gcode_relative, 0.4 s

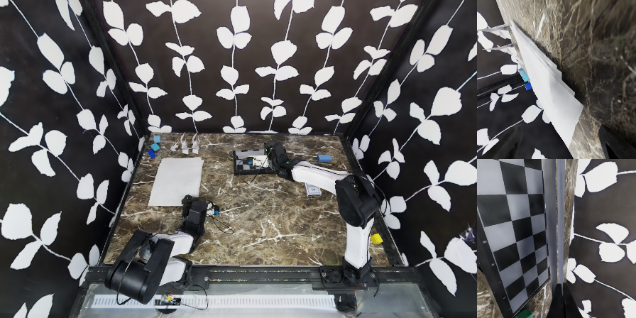R 486 -50 123, 81 7 -59, 59 4 81, 1. L 277 309 44, 80 34 -49, -53 4 -84, 78. Camera -134 115 885, 62 -2 -79, -2 -100 2

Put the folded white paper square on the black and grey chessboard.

T1 G91 G1 X0.1 Y0.2 Z-13.1 A0.2 B0.0 C-0.2 S0.0
T2 G91 G1 X0.3 Y-0.3 Z0.2 A0.0 B0.0 C0.0 S78.0
